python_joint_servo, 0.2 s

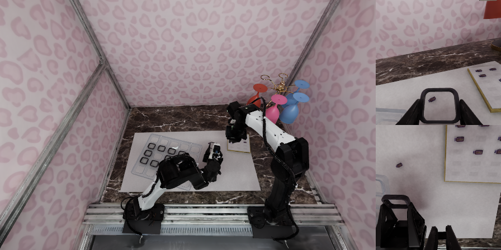R joints 22 109 98 -75 -5 29, 338 -147 143, 1 11 -99, -11 -99 -11, 12. L joints -64 129 52 71 -55 2, 332 -55 81, 99 -14 -9, -15 -98 -12, 47. Camera -117 36 887, 60 6 -79, 4 -100 -5
right.servo_j([0.391, 1.897, 1.702, -1.313, -0.091, 0.507])
right.gripper.move(0.012)
left.servo_j([-1.111, 2.254, 0.905, 1.239, -0.964, 0.039])
left.gripper.move(0.047)

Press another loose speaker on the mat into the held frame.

right.servo_j([0.452, 1.995, 1.836, -1.366, -0.101, 0.587])
right.gripper.move(0.000)
left.servo_j([-1.094, 2.296, 0.921, 1.402, -0.949, 0.142])
left.gripper.move(0.004)
